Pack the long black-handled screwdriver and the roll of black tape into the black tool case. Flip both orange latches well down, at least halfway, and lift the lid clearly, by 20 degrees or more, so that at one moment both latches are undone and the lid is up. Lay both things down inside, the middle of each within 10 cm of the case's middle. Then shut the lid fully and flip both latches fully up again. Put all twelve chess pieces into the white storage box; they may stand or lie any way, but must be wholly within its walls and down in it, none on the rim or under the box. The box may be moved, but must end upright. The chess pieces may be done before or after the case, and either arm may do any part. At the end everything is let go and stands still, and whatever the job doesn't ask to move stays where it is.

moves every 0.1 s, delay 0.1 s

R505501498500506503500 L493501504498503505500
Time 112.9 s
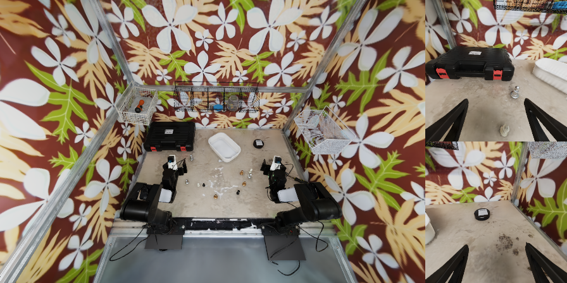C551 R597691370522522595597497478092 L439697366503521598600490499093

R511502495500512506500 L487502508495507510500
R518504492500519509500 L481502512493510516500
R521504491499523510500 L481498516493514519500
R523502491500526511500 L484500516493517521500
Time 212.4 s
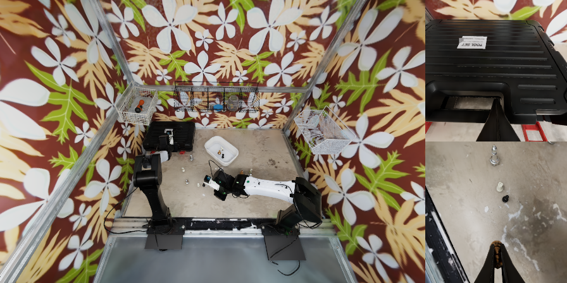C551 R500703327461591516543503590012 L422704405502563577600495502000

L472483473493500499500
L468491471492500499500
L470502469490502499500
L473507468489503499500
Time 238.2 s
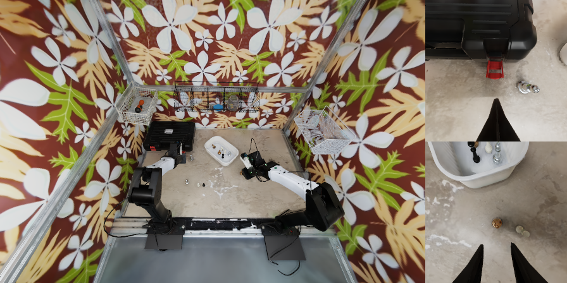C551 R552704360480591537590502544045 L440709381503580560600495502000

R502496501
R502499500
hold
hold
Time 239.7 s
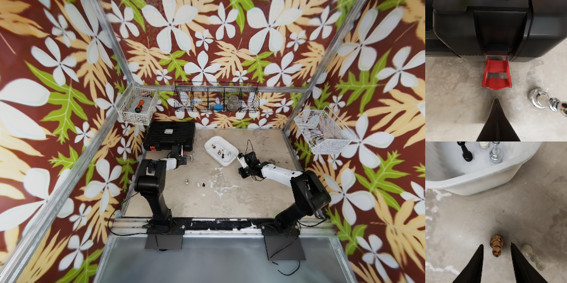C551 R548716368480590538590502543036 L439721387502581559600495503000

R497510505500499500460 L501493524
R498507502499499500475 L500491515
R498507501499499500490 L501490509
R498497500498499500490 L500489507
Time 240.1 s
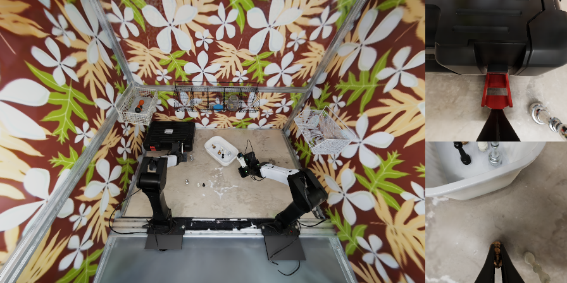C551 R548717369479590539590502543011 L439719391502580560600495503000

R498488500498499499490 L500486508
R497473500 L500483510
R496460502 L500481512
R496457501 L500481513
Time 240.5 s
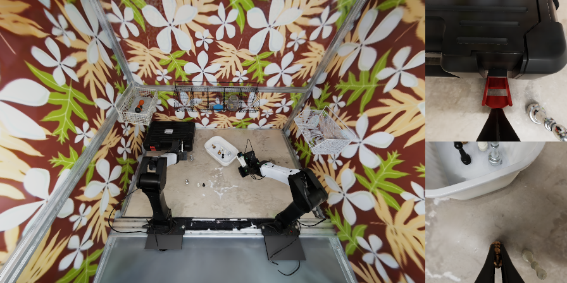C551 R548712369480591538590502543012 L439716392502580559600495503000

R498463499 L500482513
R500480496 L500484514
R501491494497500499490 L500486515
R500495495 L500489516
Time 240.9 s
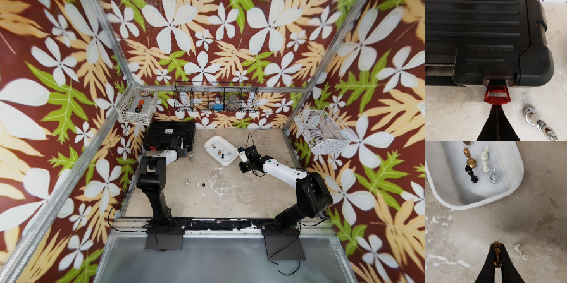C551 R548705370480590538591502542012 L439710397502579561600495503000

R499494498 L500494516
R498493500 L501500513
R498492500 L501501512
R497492501 L500502510
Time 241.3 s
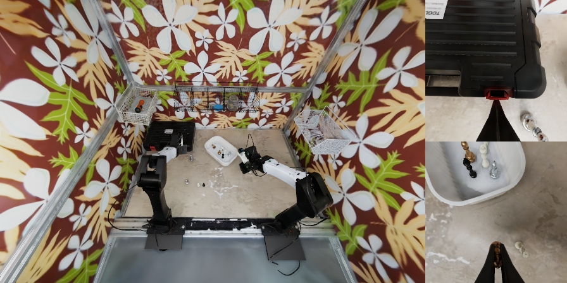C551 R548705369481591536591502542012 L439709400502579561600495503000

R497493501 L500501510
R498496501 L500501511
R498499500 L500500513
L500499512
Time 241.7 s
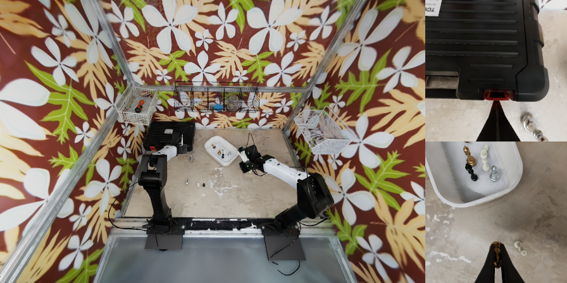C551 R548703369480591537591502542012 L439710400502581558600495503000

L500497512
L500496512
L500496512
L500492501502502500500
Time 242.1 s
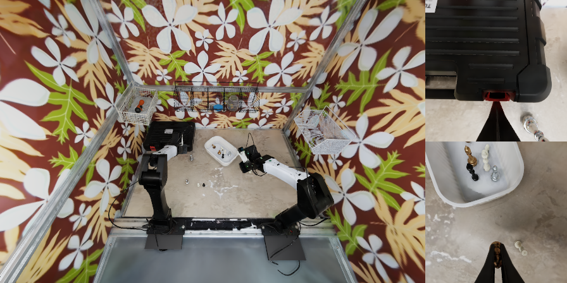C551 R548703369480591537591502542012 L439711400502582558600495503000

L501489489501503500500
L503487475500505500540
L505486462499506500540
L508486455498507500532
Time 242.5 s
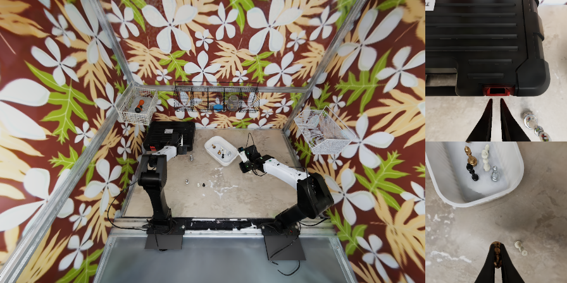C551 R548703369480591537591502542012 L439709396504582557600495500039

L510489453497507500508
L511495450496507501500
L513499448494507501500
L514500446493508501500
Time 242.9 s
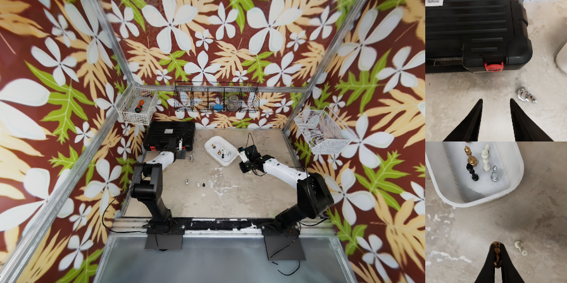C551 R548703369480591537591502542012 L440706384506582557600496495046

L515500447493508500500
L515501445493508500500
L514502444493508501500
L514503444492508501500
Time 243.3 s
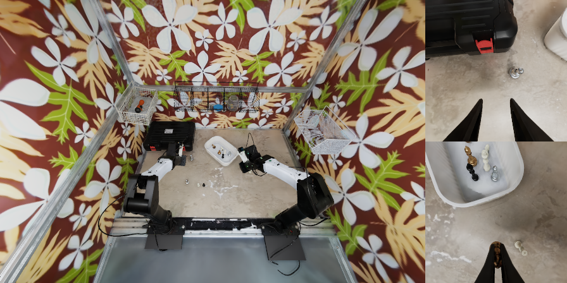C551 R548703369480591537591502542012 L443704371509583555599496489046

L513504444492508501500
L513505443492508501500
L512506442491508501500
L511507443491507501500
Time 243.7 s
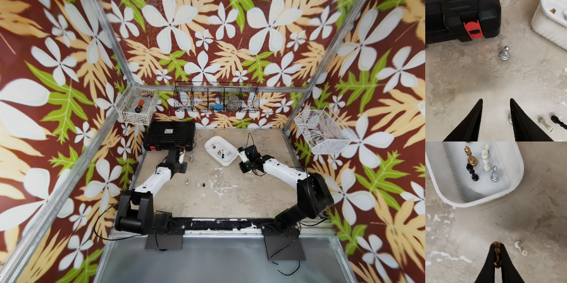C551 R548703369480591537591502542012 L447702358513584553598496482046

L509507447491507501500
L507510454491505501500
L505510459491504501500
L505511463491504501500
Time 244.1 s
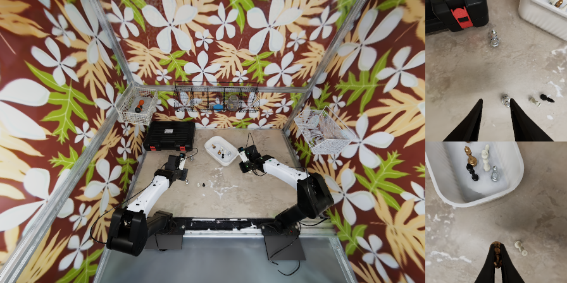C551 R548703369480591537591502542011 L449700349515585550597496476046

L504511466492503501500
L503511469492502501500
L501511473493501501500
L500510475493501501500
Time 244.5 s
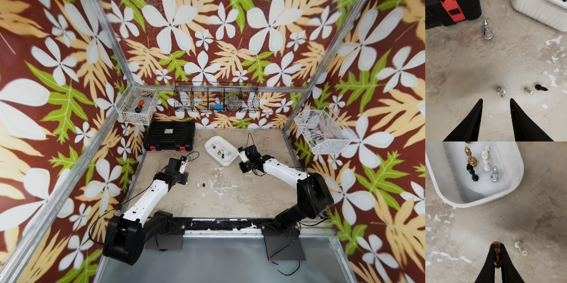C551 R548703369480590538591502542012 L451700344517586548596496473046

L500510475493501501500
L501509475493501501500
L501510475494501501500
L500510478494500501500
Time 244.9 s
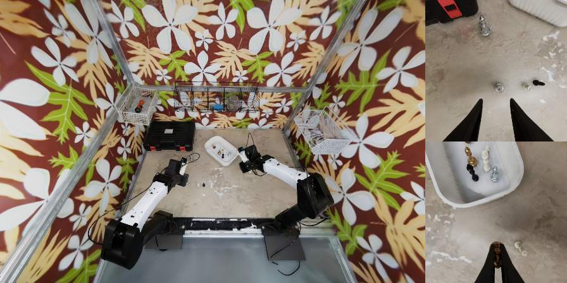C551 R548703369480590538591502542012 L452700341518587547596496471046

L498511481494499501500
L498511484494499501500
L498510485494499501500
L498510485494499501500
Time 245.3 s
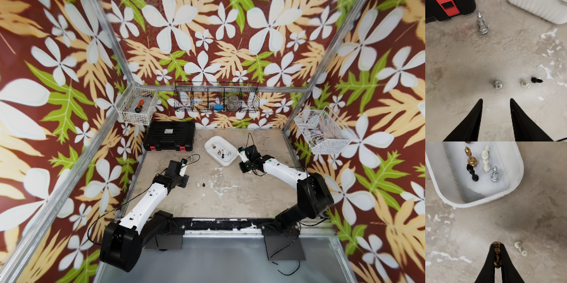C551 R548703369480590538591502542012 L452700340518587546596496471046

L498510485494499501500
L499509487496499501500
L499505492
L499502497
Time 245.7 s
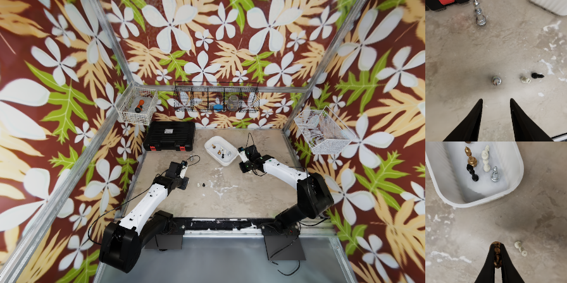C551 R548703369480590538591502542012 L452703336517589542596495472046

hold
hold
hold
hold
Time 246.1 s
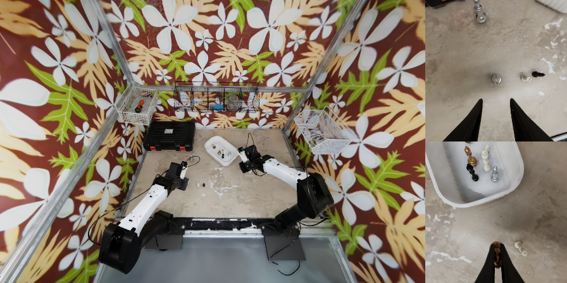C551 R548703369480591538591502542012 L451703336516589542596495472046

L502508506
L503517511
L505525517
L507527522
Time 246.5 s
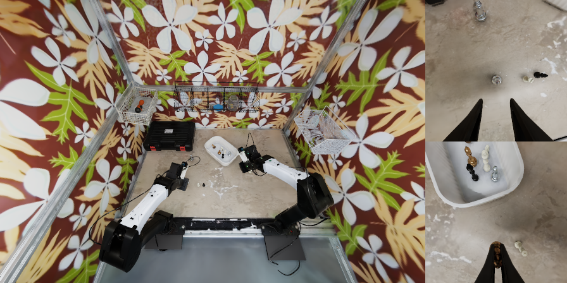C551 R548703369480591538591502542012 L452707337516590540596495473046

L508524526503500498500
L508521528506500498500
L508516526507500498500
L507514522506501498500
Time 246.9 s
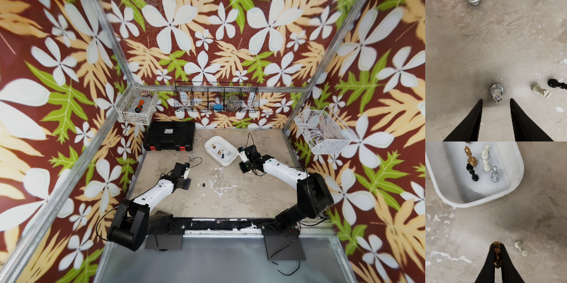C551 R548703369480591538591502542012 L453717341515591538596495473046

L505505518506500498460
L504500514505500498460
L503498509504501498474
L502499506503501499478
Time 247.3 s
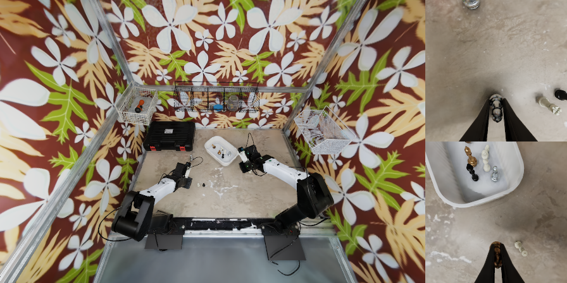C551 R548703369480591538591502542012 L454719344516590541596495473024

L502500504502501499478
L502500504501501499478
L501500503
L501500502
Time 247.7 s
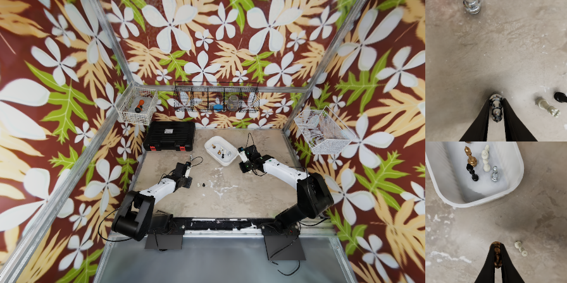C551 R548703369480591538591502542012 L454719345516589542596495473024

L501489502
L502479501
L503466501
L504454503
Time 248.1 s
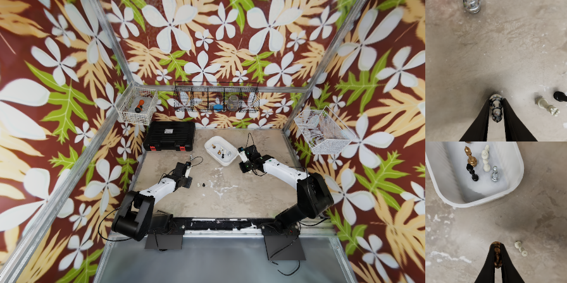C551 R548703369480591538591502542012 L455714346517589543596495473024

L503458501
L502467495
L501484491496500501490
L500492491496500501490
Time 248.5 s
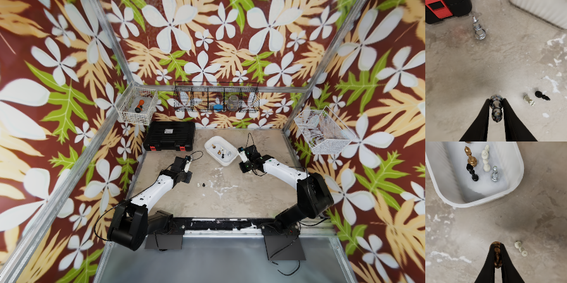C551 R548703369480591538591502542012 L455705347517588544596495472024

L500494494
L500493497
L501492500
L501491501
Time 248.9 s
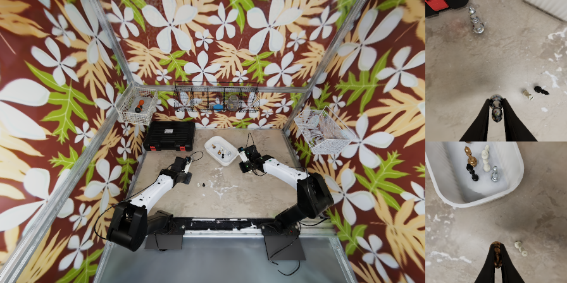C551 R548703369480591538591502542012 L455706345516590541596495472024

L501491501
L501494501
L500498500
hold
